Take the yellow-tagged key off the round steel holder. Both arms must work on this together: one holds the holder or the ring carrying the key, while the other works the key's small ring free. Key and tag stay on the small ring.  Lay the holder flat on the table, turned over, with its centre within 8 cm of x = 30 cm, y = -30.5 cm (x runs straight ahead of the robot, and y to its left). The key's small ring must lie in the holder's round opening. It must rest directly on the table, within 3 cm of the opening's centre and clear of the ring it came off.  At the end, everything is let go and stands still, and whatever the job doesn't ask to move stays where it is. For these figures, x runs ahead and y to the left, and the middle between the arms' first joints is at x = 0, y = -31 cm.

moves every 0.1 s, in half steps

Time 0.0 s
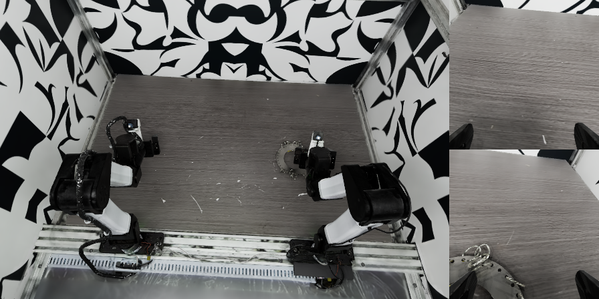C560 R590715376527546584596481480094 L427712386497546589600497505093

R488494495486494501495
R473488489472486500495
R463480488462482500493
R455478486456478500495
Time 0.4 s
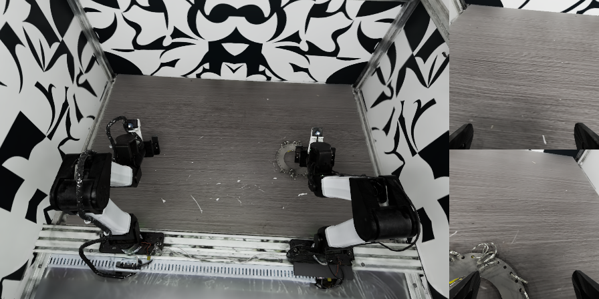C560 R587711377523553581597480486086 L427712386497546589600497505093

R450502473444476501493
R452520461438476499495
R453524454436474499493
R453518454438474499495
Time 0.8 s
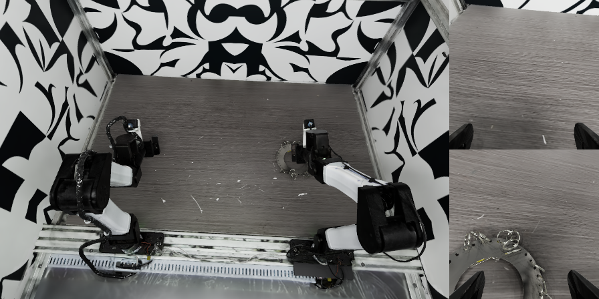C560 R580710375514572568598480502078 L427712386497546589600497505093

R454514456440474499492
R453518454440474499495
R453526452438474497493
R455528448438474497495
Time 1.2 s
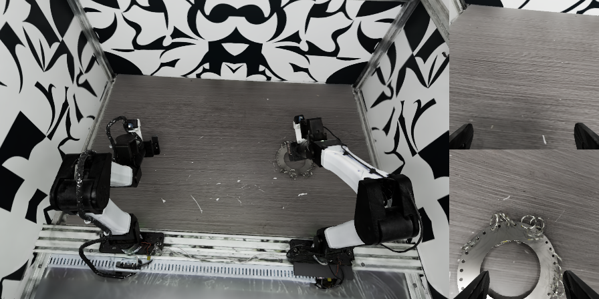C560 R573710372507587550597482518069 L427712386497546589600497505093

R455526450440474499492
R457522450442476499495
R459522450444476499493
R463520452448478499495
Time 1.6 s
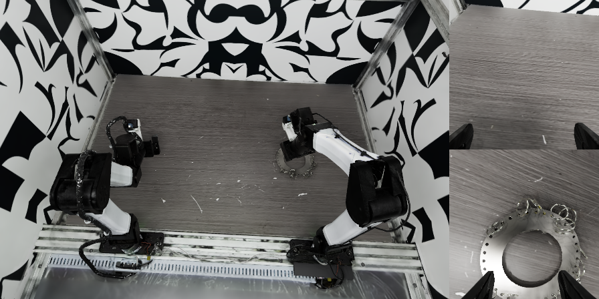C560 R567712370503596528594488532060 L427712386497546589600497505093

R469518454454480499500
R482514457466486498500
R486512461470488500495
R486510465472490500495
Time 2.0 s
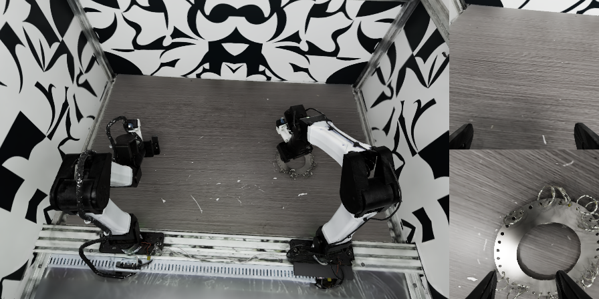C560 R564714366501599515592493539056 L427712386497546589600497505093

R483510473472488500500
R481510473472488500500
R480510469470486500500
R484508469474490499500
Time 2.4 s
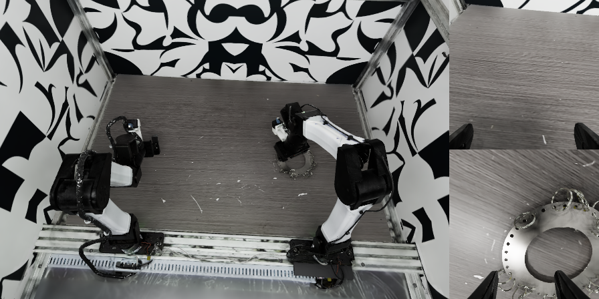C560 R562715366500600507590497543054 L427712386497546589600497505093

R490504470480492499500
R494502472484494499500
R497500474486496499500
R497500478488496499500
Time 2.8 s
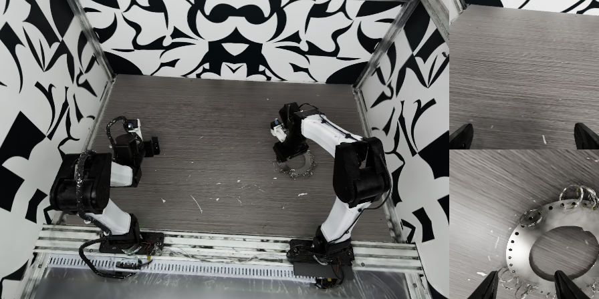C560 R561716365500600504590498544054 L427712386497546589600497505093

R497500480488496499500
R497502482490496499500
R499502486492498498500
R499502490
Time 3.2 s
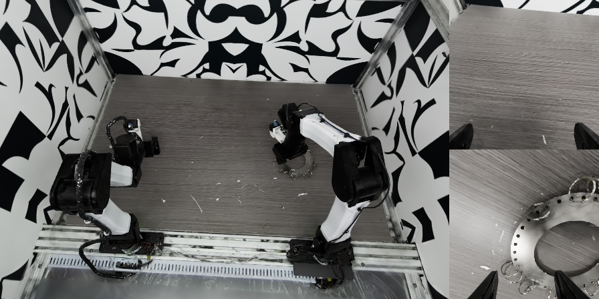C560 R561716363501600500589499545054 L427712386497546589600497505093

R500500496
hold
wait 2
R500518498
R498530496502498500500
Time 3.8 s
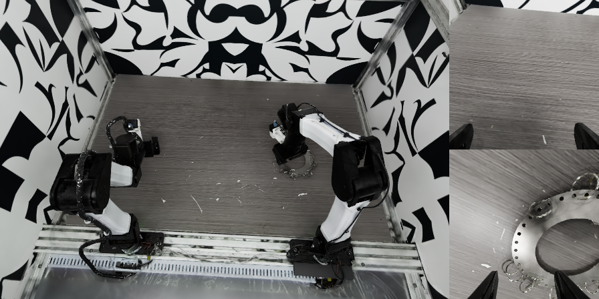C560 R561716363501600499589500546054 L427712386497546589600497505093

R498540494
R500536492
R502532496
R502528500
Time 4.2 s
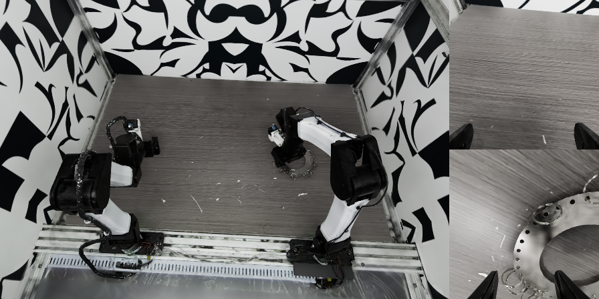C560 R560720362501600499589500546054 L427712386497546589600497505093

R502530498
R502532496
R502530496
R502528496
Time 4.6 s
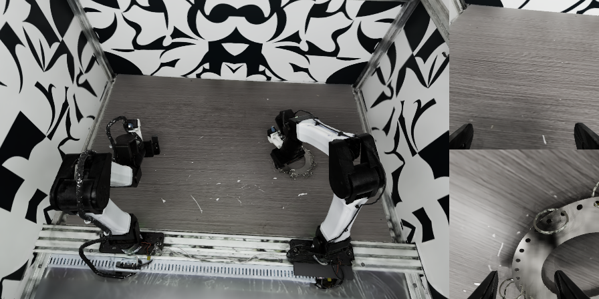C560 R560723362501600499589500546054 L427712386497546589600497505093

R502526496
R504520496
R504516496
R504512496
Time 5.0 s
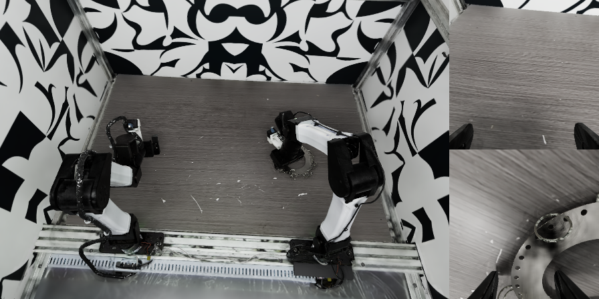C560 R560725363501600500589500546054 L427712386497546589600497505093

R504512494
R504512492
R504512492
R504508494
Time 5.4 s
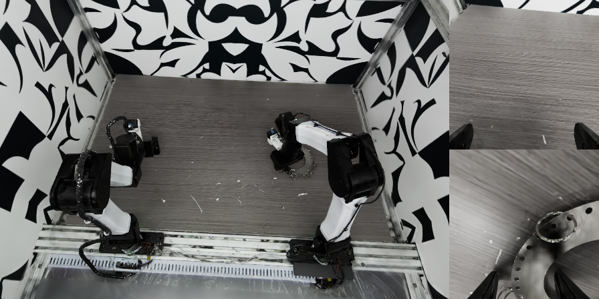C560 R560726362501600499589500546054 L427712386497546589600497505093

R502504498
hold
hold
hold
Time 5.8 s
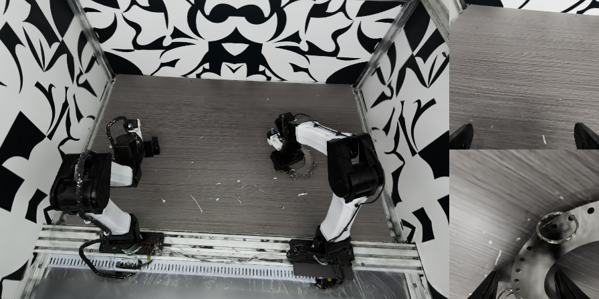C560 R560726362501600500589500546054 L427712386497546589600497505093

R502500500500500500460 L516494497504512498500
R502500500500500500460 L534486494506524496500
R502500498500500500464 L550480491510534493492
R502500498500500500471 L558472491514540493492
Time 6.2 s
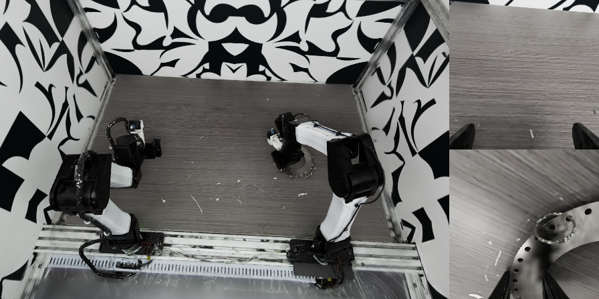C560 R560726362501600500589499546030 L432713385507546588600494495088

R502500498498500500471 L560464493518542493492
R502500498500500500471 L562458493520544493500
L566456494520544493494
L568456492520546493495
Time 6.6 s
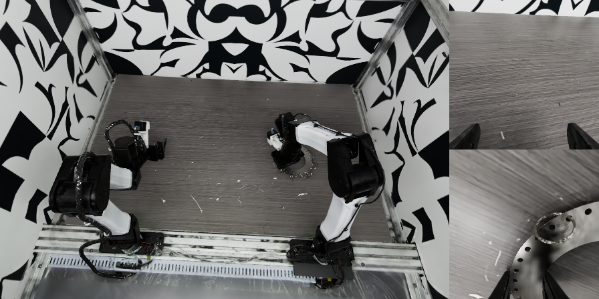C560 R560726362501600500589499546030 L440710383526542587596489476079

R502472498 L570458492522546493493
R500444498 L574458492522546491500
R496416496500500502490 L572462492520544493494
R492388500502502506490 L570470492518540493500
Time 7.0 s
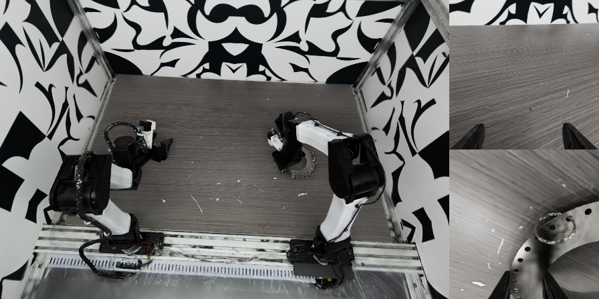C560 R560723360501600497588500547030 L448707382544535583590486458071

R486382509507502510490 L564472495516536495500
R480382507509502524490 L568470496518538495500
R480388497508502536490 L572466498520540493500
R473392491506502546490 L580462500522544493492
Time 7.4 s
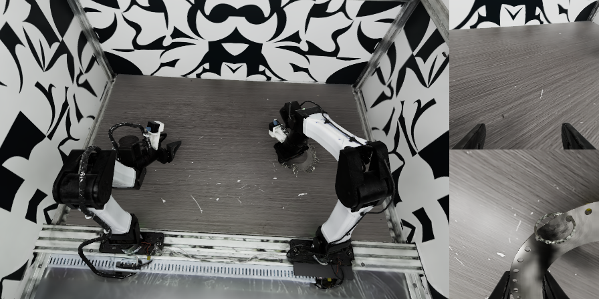C560 R558710360491600499588508547030 L458706380559531575581484443069

R470388498509504552490 L582462498524546491492
R460390500513502555490 L586460497524546491492
R452392501515502559490 L586462495524546491500
R446396497515500559490 L588462493524546491494
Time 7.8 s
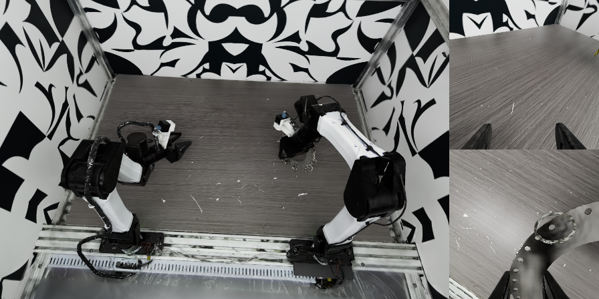C560 R554699359468595501585528544030 L470704380575524562566484427058

R442398497515500561490 L588464493523544489495
R438404495515500561490 L588468491521544489493
R436408493515500563490 L590470489519544489500
R433416490513502563490 L590470489519544489494
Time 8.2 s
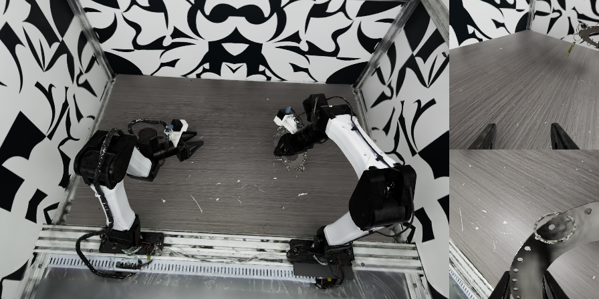C560 R547690356446584504576547545030 L483702379587516547549487414050

R429416492513502563490 L592472489519544489500
R426418496516504565490 L592478489517544489494
R422418498518504567490 L591480487515544489500
R422420500520504565490 L585482487513540489494
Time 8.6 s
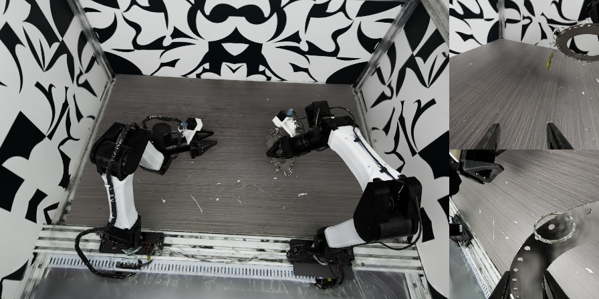C560 R539686353427568508564564542030 L497701378596509528529491405043

R424422502519502559490 L575484486513536489500
R430422506521500553490 L563486489512530491500
R449426511518498541490 L540490490508522494500
R457428512518498537490 L534490492506518496500
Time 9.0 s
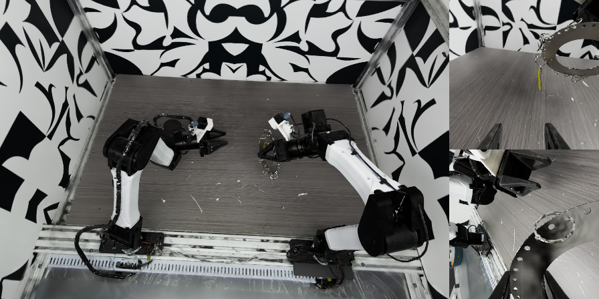C560 R532684352417555511554573542030 L506700377599504515515494401040

R460432510520498535490 L532492492506516496500
R460438502518496533490 L534494494506516496500
R462438502518496529490 L532496494504514496500
R464434506519496527490 L528498494504512498500
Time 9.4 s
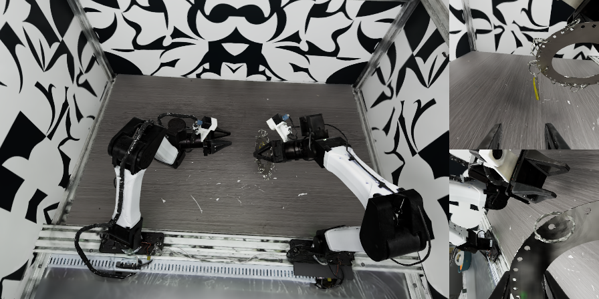C560 R528683351413547513548577541030 L510699376600503509509496401040

R468434506519496527490 L526496497504512498500
R470436504519494527490 L526496497504512498500
R470436504519494525490 L526500497504512498500
R474438503519494523490 L520502495502508498500
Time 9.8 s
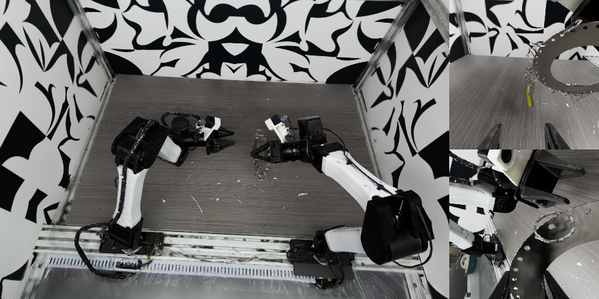C560 R526683351411542514544580541030 L513699376600502505505498400040

R480438503519494519490 L514502495500506498500
R484438505521494517490 L508500498
R486440503521494515490 L506498498
R486442503519492515490 L506498500
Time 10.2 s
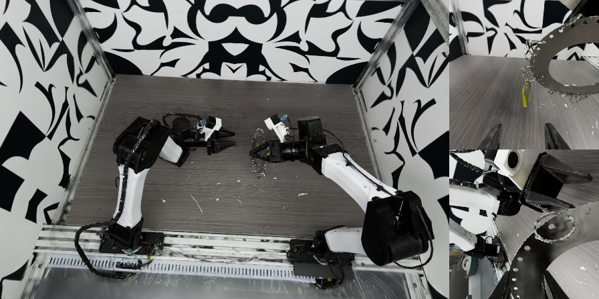C560 R525681352410540515542580542030 L513699376600501504504497400040

R486444501519492513490 L506498500
R488452501517494511490 L506500500
R492462504512496507490 L504500498
R496474506508498506490
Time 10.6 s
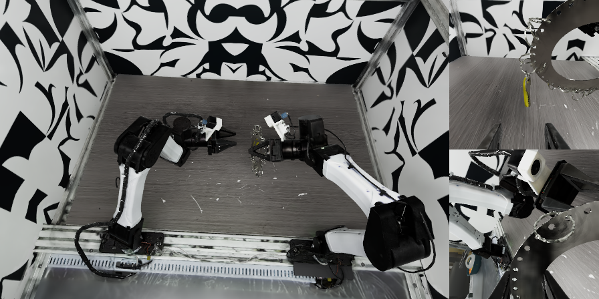C560 R523676351407535514537580548030 L514699376600501503503498400040

R498484508
R498492506
R500498506
R502502504
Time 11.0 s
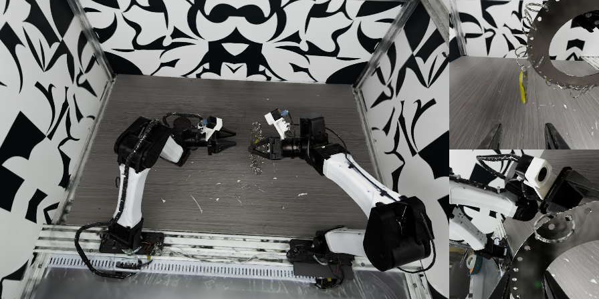C560 R523674351407533515536579549030 L514699376600501502502498400040

R502504502
R502504502
R502504502
R502504502
R502504502
R502504502
R502504502
R500504500
R500506500
R500506500
R502506500
R502506500
R500504500
R500504500
R500504502
R500504502
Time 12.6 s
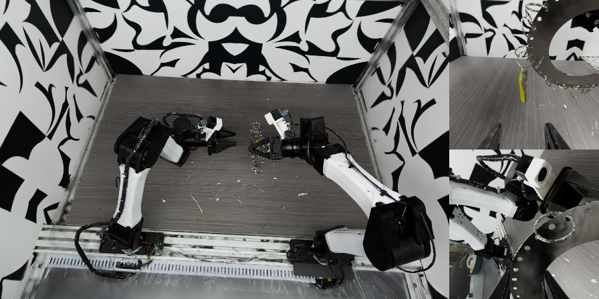C560 R523675351407533514536579549030 L514699376600501502502498400040

hold
hold
hold
L530494502
L554490505
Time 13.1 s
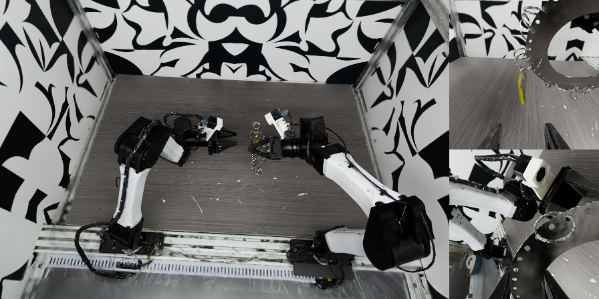C560 R523675352407534515536579549030 L516698375600500501501499400040

L568488506
L548500507
L535514512494494504500
L529520514492492506500
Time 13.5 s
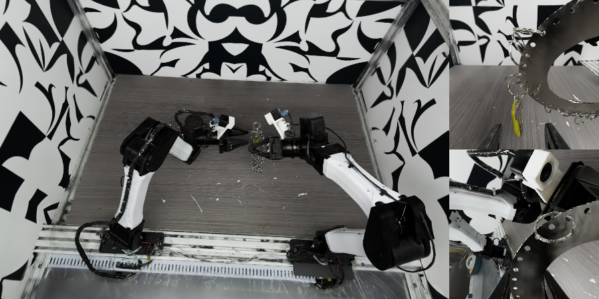C560 R523675352407534515536579549030 L525695375600499500500500400040

L531518516494494504500
L531514510496496504500
L525514511496496504500
L519514509496494504500
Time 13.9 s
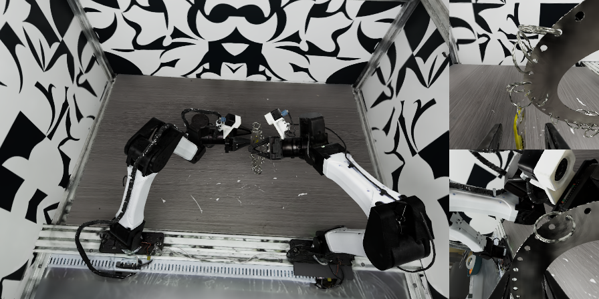C560 R523675352407534515536579549030 L529695376600500500500499400040

L519514509498496502500
L519514509
L519514509
L512510507
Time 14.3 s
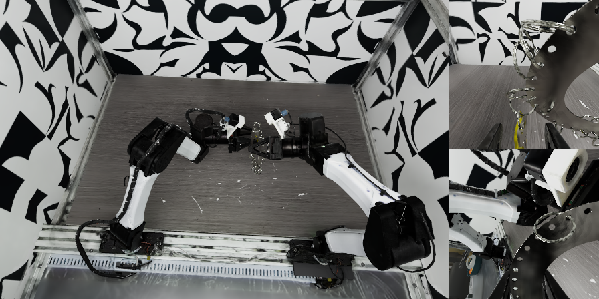C560 R523675352407534515536579549030 L533696376600500500500499400040

L508510508
L504510508
L500510508
L500512506
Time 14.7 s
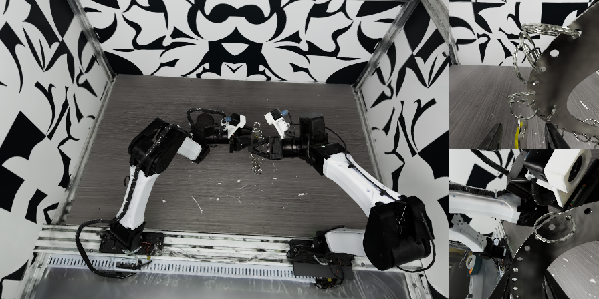C560 R523675352407534515536579549030 L533695376600500500500499400040

L500512506
L500510506
L500506504
hold
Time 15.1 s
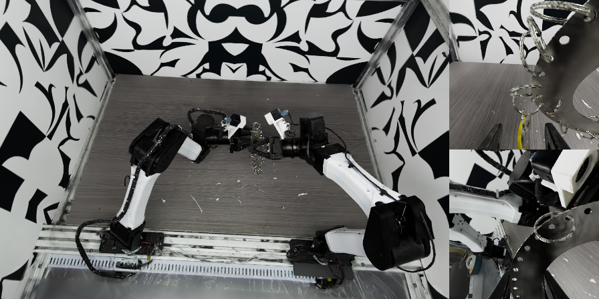C560 R523675352407534515536579549030 L533697377600501501501498400040

hold
hold
hold
L500498500500500500460
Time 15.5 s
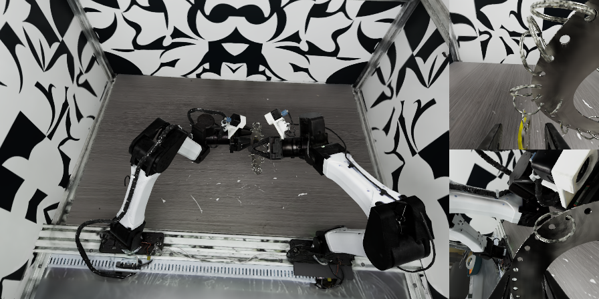C560 R523675352407534515536579549030 L533697377600501502502498400029

L500498500500500500460
L500498500500500500482
L498498500500498500495
L498498500500498500495
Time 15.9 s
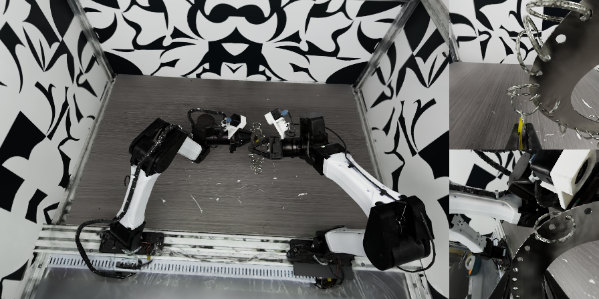C560 R523675352407534515537579549030 L534697377600501501501498400006

L498498500500498500495
L494510500
L492520500
L488530501
L486536501
L488540499
L488538499494500504495
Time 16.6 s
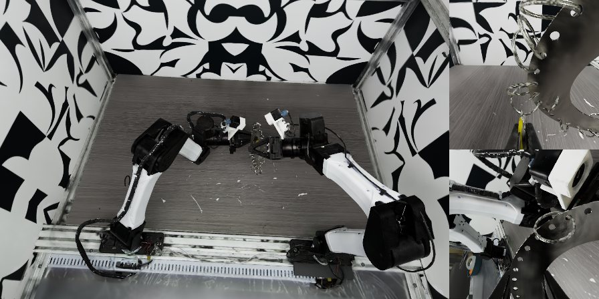C560 R523675352407534515537580548030 L534698376600499501501501400006

L486542499492500504495
R500496500 L484546499492500504495
R500496500 L482550499492500506495
R500496500 L480552501490498507495
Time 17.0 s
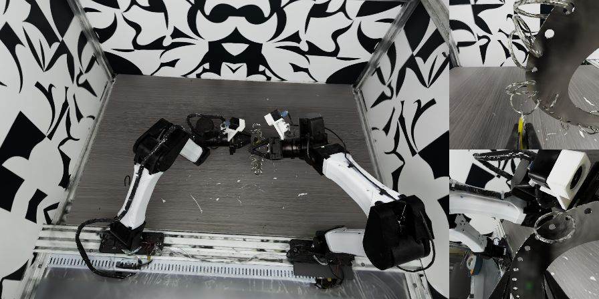C560 R523676352407535515537580547030 L533699376600498500500503400006

R500494500 L482550501488498507495
R500492502 L482550501486498509495
R500492502 L482548503486498509495
R500492502 L482548503484498509495
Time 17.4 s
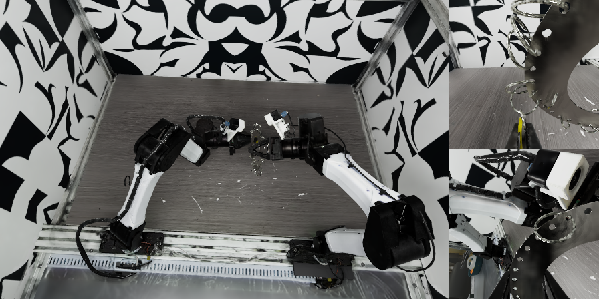C560 R523676351407535515537580547030 L533699376600497500500505400006

R500492502 L482548503484498509495
R500492502 L482548503484498509495
R500492502 L484546501484498509495
R498492502 L486544501484498509495
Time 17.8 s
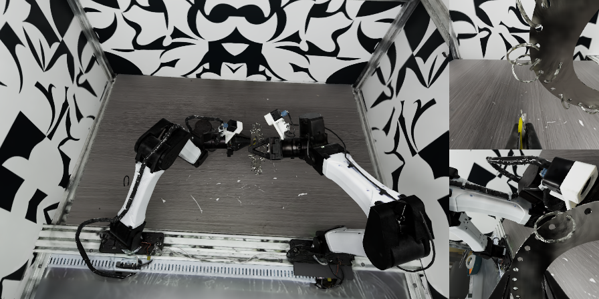C560 R523675352407533515536579550030 L530706377600502502502497400006

L498510498494500502495
L510468495508502496495
L512456497514504491495
L510458499514502491495
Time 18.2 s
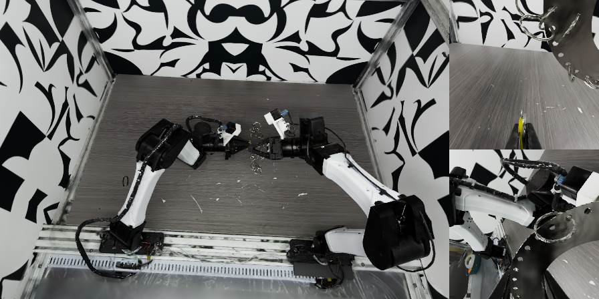C560 R523675352407533515536578551030 L529710377600505503503492400006

L510458499514502491495
L510460499514502493495
L508464500512502493495
L506476502508502496495
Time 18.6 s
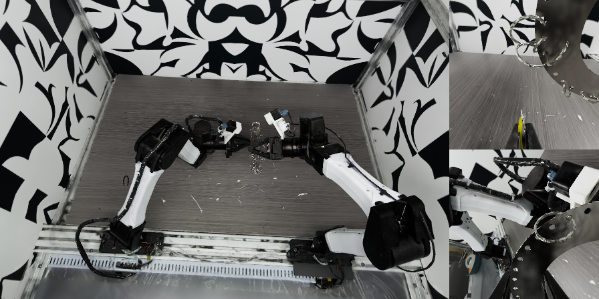C560 R523675352407533515536579550030 L530705377600502502502497400006

L502492500
L500506500
L498508498
L500508498
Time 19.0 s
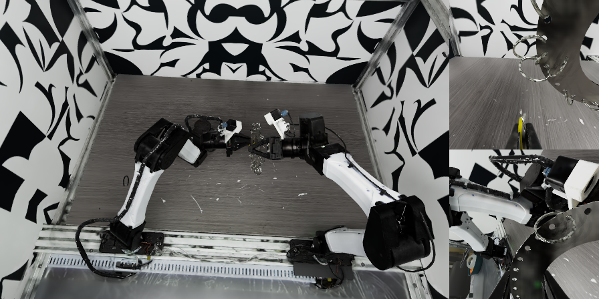C560 R523675351407533514536579549030 L531704377600501502502499400006

L498508498
L498508500
L500508498
L500508498
L500508498
L500508498
L472506496490496509495
L446506493485494515495
L435504489475488523495
L440494497471484528495
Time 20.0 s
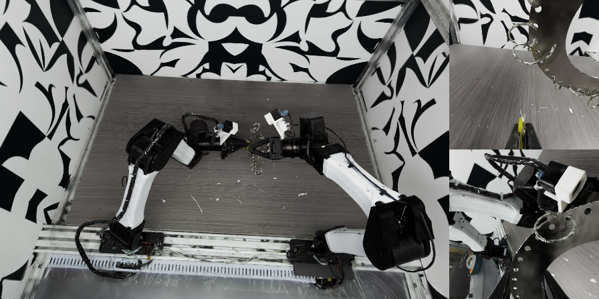C560 R523675352407534515536579549030 L525705375600508504505491401006

L452498499466482532495
L458512494460480536495
L457530490454480541495
L455542488452478543495
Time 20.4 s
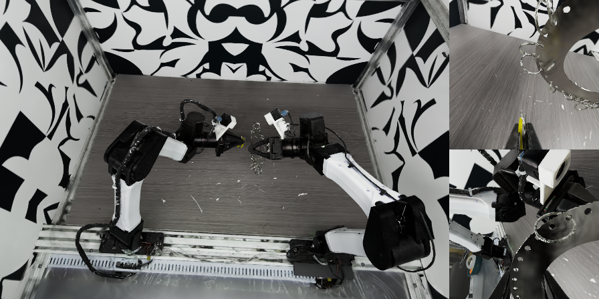C560 R523675352407534515536579549030 L520700374597523510515479403006

L455546486450478545495
L455544484450476545495
L459538484452478545495
L465528486456478542495
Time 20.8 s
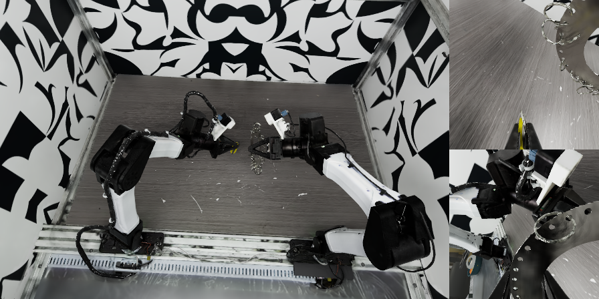C560 R523675352407534515536579549030 L515705372589544512530463412006

L469522488458478540495
L473522481456478540495
L475524475454478541495
L475524475454478541495
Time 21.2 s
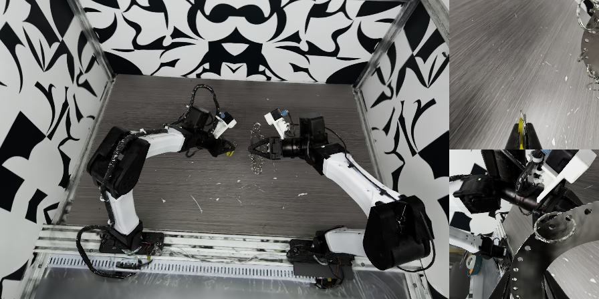C560 R523675352407534515536579549030 L512707370578562510545455423006

L475522473454476541495
L477524473454476541495
L478530471452476543495
L478538471452476543495
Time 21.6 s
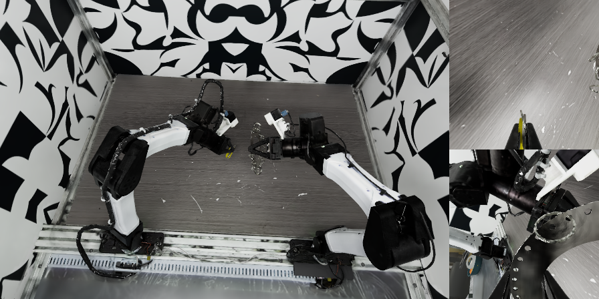C560 R523675352407534515536579549030 L512706368566575505559452435006

L476552469448476545495
L474560465446476547495
L474560463446476547495
L476556463448476547495
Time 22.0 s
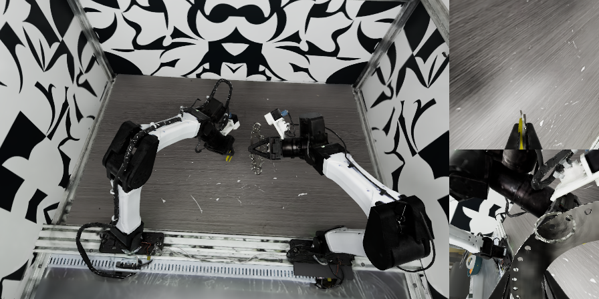C560 R523675352407534515536579549030 L511711366552585495573452451006

L478556463458480538495
L480558465468484530495
L480556467475488521495
L484550473481492517495
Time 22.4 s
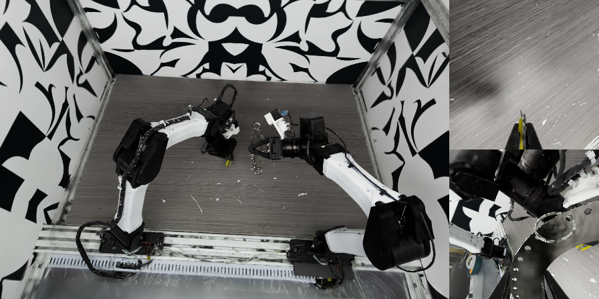C560 R523675352407534515536579549030 L511716364544589488580455460006

L487546477485494515495
L487546477485494513495
L489546477485494513495
L487548477485494513495
